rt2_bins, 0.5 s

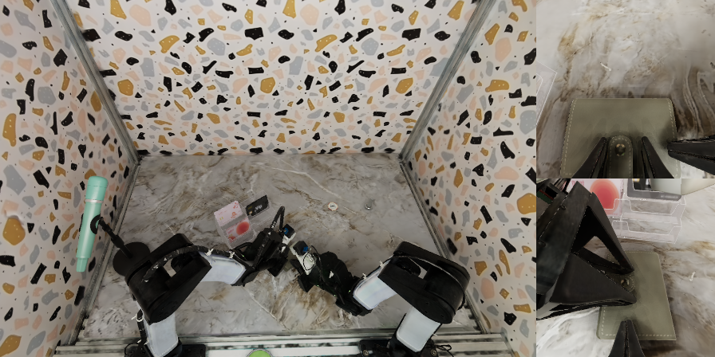R 252 -47 34, 62 60 -51, 69 -72 1, 0. L 285 -8 36, 50 -50 -71, -72 -70 0, 29. Camera -129 60 893, 65 -3 -76, -3 -100 2

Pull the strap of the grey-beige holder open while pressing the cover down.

0 128 128 128 128 127 127 255 128 128 128 129 128 129 225
